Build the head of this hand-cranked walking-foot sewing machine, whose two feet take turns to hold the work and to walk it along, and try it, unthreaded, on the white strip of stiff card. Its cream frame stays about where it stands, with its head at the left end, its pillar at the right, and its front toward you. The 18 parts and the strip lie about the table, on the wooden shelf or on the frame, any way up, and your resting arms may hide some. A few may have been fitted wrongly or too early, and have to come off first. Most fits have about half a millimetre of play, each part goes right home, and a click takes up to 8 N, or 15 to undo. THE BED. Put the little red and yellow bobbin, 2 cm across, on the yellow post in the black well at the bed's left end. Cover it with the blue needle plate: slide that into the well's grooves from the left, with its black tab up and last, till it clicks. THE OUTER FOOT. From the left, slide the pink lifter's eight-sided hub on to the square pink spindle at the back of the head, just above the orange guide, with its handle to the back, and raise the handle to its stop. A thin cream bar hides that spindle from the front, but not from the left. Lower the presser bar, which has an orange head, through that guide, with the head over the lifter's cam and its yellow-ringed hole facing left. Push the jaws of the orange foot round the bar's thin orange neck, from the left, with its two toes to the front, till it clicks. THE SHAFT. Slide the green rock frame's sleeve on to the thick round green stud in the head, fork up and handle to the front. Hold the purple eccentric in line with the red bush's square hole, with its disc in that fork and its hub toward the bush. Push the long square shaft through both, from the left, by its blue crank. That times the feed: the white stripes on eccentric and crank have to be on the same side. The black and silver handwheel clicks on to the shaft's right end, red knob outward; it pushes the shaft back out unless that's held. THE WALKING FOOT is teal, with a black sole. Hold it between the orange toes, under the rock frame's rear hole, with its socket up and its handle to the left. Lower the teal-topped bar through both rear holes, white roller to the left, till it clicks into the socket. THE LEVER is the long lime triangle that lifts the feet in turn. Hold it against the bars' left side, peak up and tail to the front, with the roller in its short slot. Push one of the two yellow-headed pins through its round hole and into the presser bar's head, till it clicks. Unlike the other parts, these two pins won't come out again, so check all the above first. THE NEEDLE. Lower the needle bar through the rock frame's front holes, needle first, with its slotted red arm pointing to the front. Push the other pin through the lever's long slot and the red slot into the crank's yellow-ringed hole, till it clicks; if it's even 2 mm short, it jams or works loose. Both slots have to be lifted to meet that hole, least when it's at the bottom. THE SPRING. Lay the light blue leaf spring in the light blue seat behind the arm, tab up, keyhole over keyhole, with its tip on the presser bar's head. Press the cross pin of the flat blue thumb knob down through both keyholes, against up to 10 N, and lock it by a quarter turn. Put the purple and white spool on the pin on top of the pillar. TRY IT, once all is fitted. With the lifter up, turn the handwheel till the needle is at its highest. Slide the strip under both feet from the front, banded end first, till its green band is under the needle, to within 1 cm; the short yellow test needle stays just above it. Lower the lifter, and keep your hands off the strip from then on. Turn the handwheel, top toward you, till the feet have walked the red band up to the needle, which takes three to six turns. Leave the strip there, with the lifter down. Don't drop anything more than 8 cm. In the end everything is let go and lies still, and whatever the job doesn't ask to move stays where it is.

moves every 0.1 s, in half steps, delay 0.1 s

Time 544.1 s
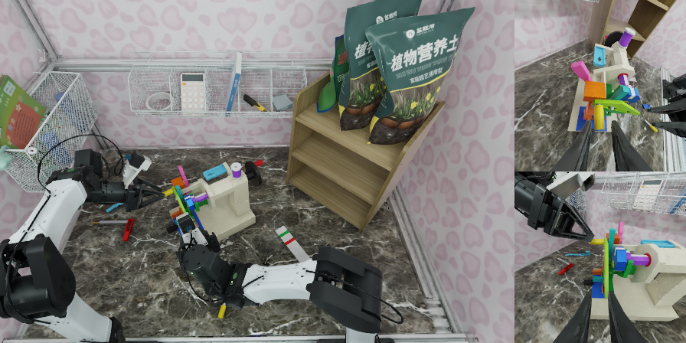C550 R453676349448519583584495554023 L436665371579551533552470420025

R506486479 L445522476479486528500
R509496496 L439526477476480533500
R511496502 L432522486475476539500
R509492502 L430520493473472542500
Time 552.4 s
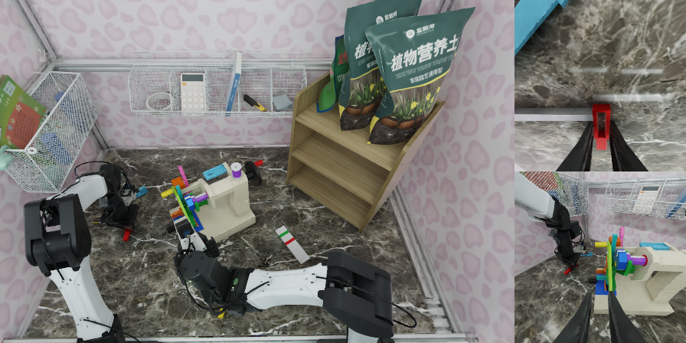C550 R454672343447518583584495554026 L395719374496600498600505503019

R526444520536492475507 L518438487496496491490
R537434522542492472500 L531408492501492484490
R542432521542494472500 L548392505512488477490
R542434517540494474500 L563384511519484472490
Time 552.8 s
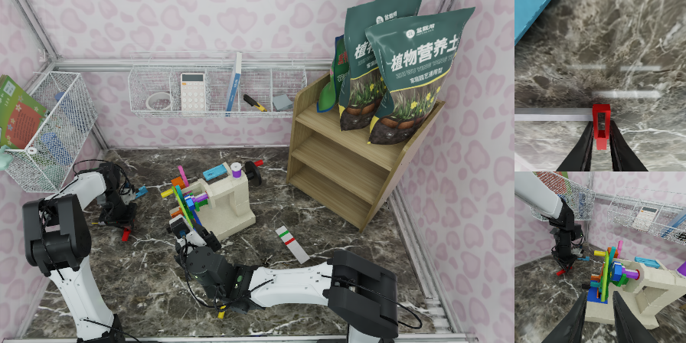C550 R455666346445512583580478556035 L396715373498600495600502504019

R535446512534494477500 L567394508519484472490
R532452508532494476500 L567398508519484470490
R530454507532494476500 L568400506517482468490
R529454505531494478500 L566400504517484468490
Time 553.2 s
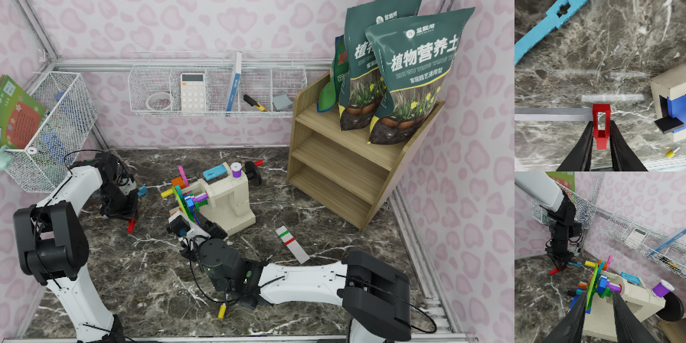C550 R459657348443504582575460554035 L404702374509600502599491510019

R529452505531494480500 L566392504519484468490
R529452503533494480500 L565388502519486468490
R527454503531494480500 L563390501519486468490
R527454503533494480500 L563388499519486468490
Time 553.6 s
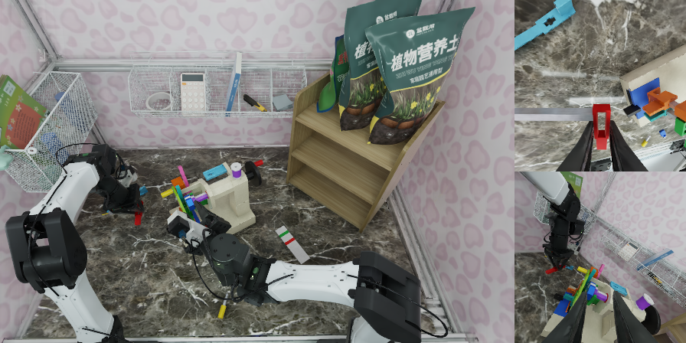C550 R461650349440498580568446549035 L412691375521597509596478515019

R529452503533492480500 L564386494517488468490
R529454501533492482500 L560388495517488468490
R529452501533494482500 L560384495517490468490
R526452499533494482500 L559382491519488468490
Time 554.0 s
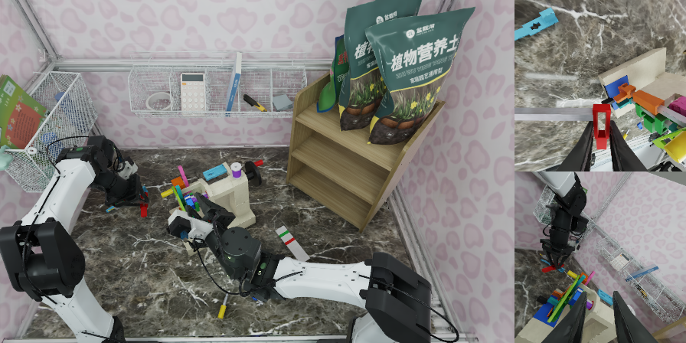C550 R463642350437491577561433542035 L419680375531594516592466519019

R524456500533494482500 L557384489517490470490
R526456499533494482500 L559382487519490468490
R526456499533494482500 L561380487519490468490
R524458498533496482500 L558384485517492468490
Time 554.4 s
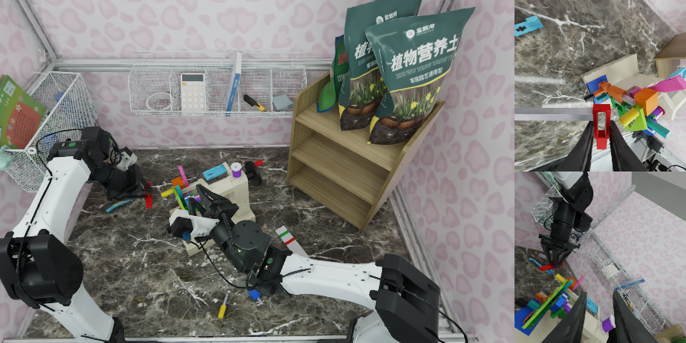C550 R465635351434485573554423533035 L426667375540589523587455522019

R522458496533496482500 L560382485516492467490
R519458494533496482500 L560380483518492464490
R519456494534496484500 L560382481518494464490
R519448494534498486500 L561380479517496462490
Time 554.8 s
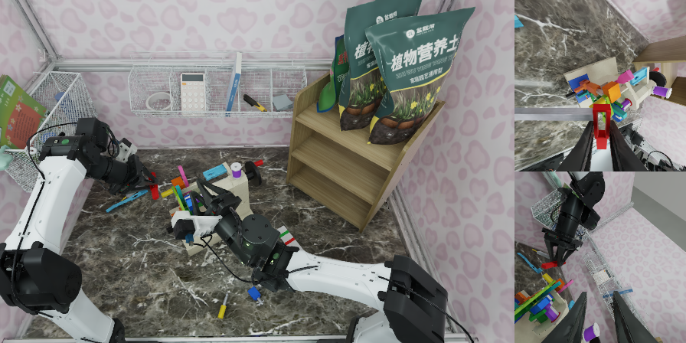C550 R466629351430481569546414522035 L433655374549582529580445523019

R519444492536498485500 L563376480519496462490
R519440492534498488500 L563380478519498462490
R521434494533500490500 L565378478519500460490
R526432495531502492500 L565374480521504460490
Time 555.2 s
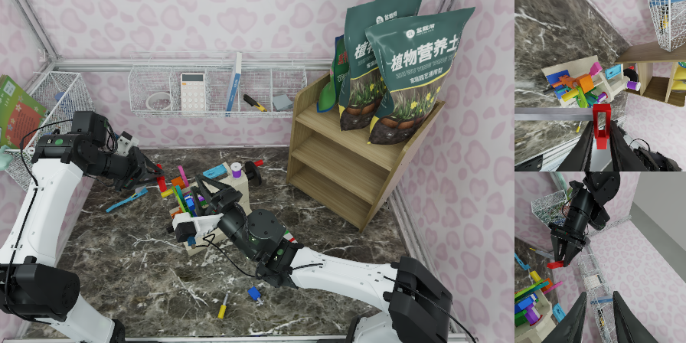C550 R467624351427477565538408510035 L440644372559574533571433524019

R526436497530504495500 L563374480523506459490
R522454498522502496500 L565374478523510461490
R518468499514502497500 L564374474525512461490
R516476497508502501500 L560376473526512463490
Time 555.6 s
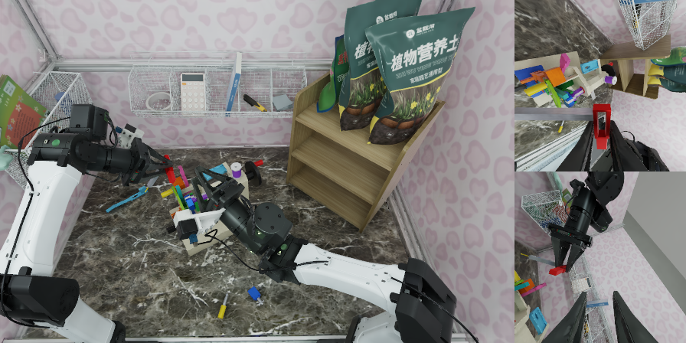C550 R468618351427473562534406499035 L449633370569564534560423521019

R516476497507502503500 L552384472524514467490
R516476499 L544390474525514471490
R518476499 L538398475524514475490
R516478499 L532412476522512478490
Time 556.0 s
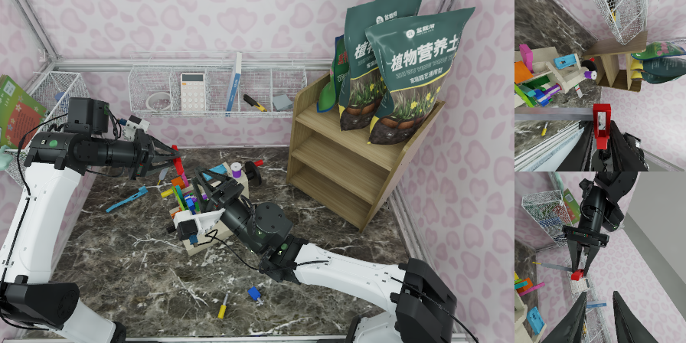C550 R468617350426472562533406497035 L455624369576555534552416516019

R512484500 L524424477521510480490
R504492499 L521430480519510482490
L518432478519510484490
L520432476520510486490
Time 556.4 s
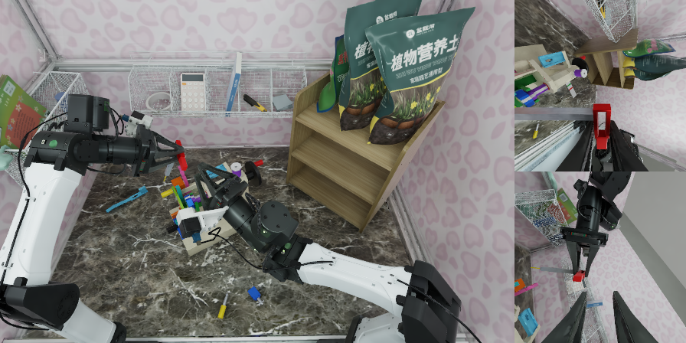C550 R470614350427469562535407495035 L459620368580549533548413513019

R498504500 L520430476522512486490
L518430476522512486490
L516434479522510488490
L513440481520508488490
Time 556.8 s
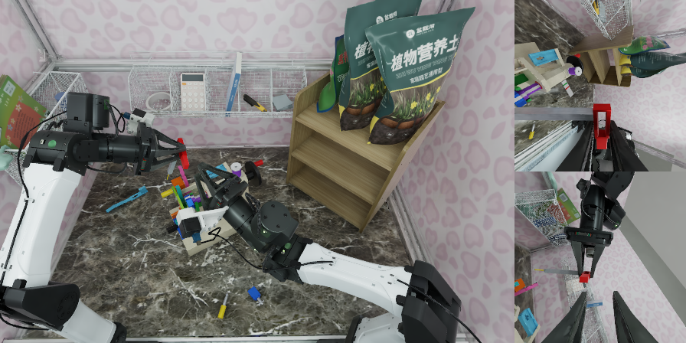C550 R470614350427469562535407495035 L460617367582547532546412511019

L511446484518508489490
L507448484517506491490
L507450484517506491490
L505450485517506491490
